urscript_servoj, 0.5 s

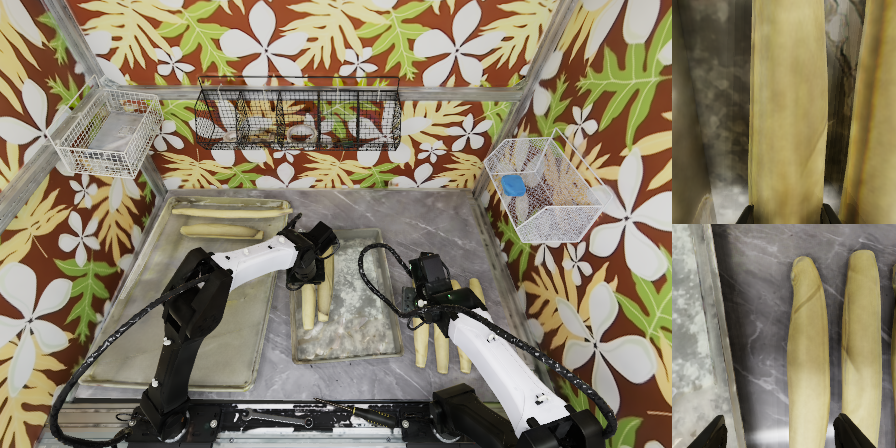R joints 15 60 41 -44 9 18, 246 -261 121, 47 -4 -88, -10 -100 0, 54. L joints -42 125 94 -48 -9 -44, 360 23 32, 24 0 -97, 5 -100 2, 35. Camera -118 -57 881, 63 0 -78, 0 -100 0
servoj([0.2607, 1.0406, 0.7238, -0.7670, 0.1547, 0.3136]) # right
rq_move(108) # right
servoj([-0.7261, 2.1786, 1.6392, -0.8362, -0.1565, -0.7702]) # left
rq_move(161) # left

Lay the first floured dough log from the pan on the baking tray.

rq_move(112) # right
servoj([-0.7283, 2.1160, 1.7596, -0.9960, -0.1639, -0.7684]) # left
rq_move(255) # left
